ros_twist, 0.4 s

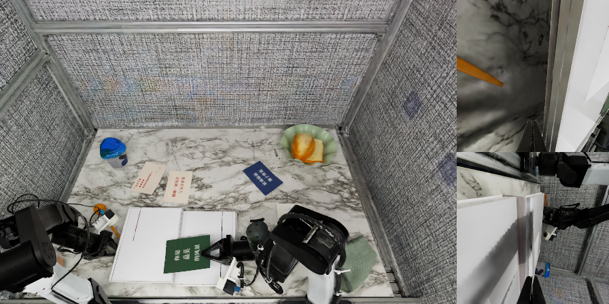R 153 17 75, 0 98 -22, -1 22 98, 1. L 172 301 29, -2 -63 -78, -1 -78 63, 0. Camera -124 -53 888, 64 0 -77, 0 -100 0

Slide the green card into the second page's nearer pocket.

right_twist: {linear: {x: -0.009, y: -0.015, z: -0.001}, angular: {x: 0.00, y: -0.01, z: -0.06}}
right_gripper: {position: 0.000}
left_twist: {linear: {x: -0.001, y: -0.001, z: 0.001}, angular: {x: 0.00, y: 0.00, z: 0.00}}
left_gripper: {position: 0.000}
